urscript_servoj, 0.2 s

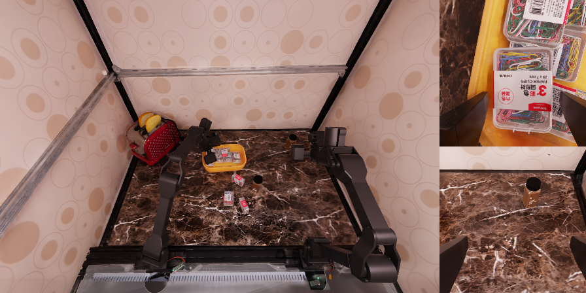R joints -1 70 74 -45 0 -1, 350 -312 284, 76 -2 -65, -1 -100 1, 86. L joints -18 140 126 -57 8 55, 519 108 62, 27 -24 -93, -94 -29 -20, 58. Camera -124 55 876, 64 0 -77, -1 -100 -1
servoj([-0.0159, 1.2189, 1.2977, -0.7927, 0.0086, -0.0154]) # right
rq_move(1) # right
servoj([-0.3196, 2.4412, 2.2025, -0.9890, 0.1480, 0.9640]) # left
rq_move(83) # left

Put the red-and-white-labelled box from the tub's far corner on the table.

servoj([-0.3217, 2.4526, 2.1910, -0.9691, 0.1429, 0.9628]) # left
rq_move(82) # left
